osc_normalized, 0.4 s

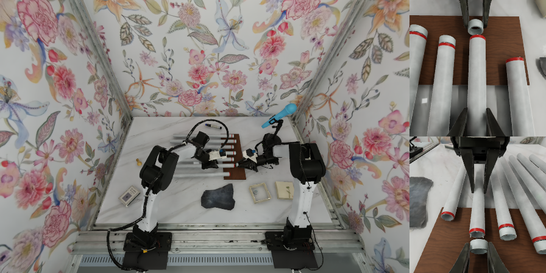R 367 -133 34, -1 93 -36, 100 2 0, 20. L 365 -5 29, -1 -65 -76, -100 1 1, 21. Camera -133 63 887, 63 0 -77, -1 -100 0

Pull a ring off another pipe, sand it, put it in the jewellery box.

[0.016, -0.106, 0.122, -0.143, 0.024, -0.023, 1.00, 0.002, -0.005, 0.010, 0.004, 0.008, 0.003, 0.34]
